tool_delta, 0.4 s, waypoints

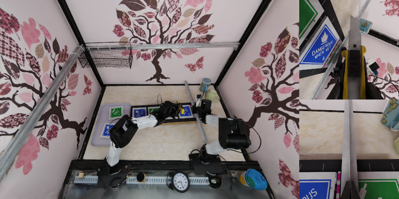R 348 824 565, -4 58 81, 100 0 5, 2. L 199 746 496, 75 35 56, 6 -88 47, 40. Camera 902, -2 79 61, 100 3 0

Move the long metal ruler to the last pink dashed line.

R489500503499500501498 L500500500499500501460
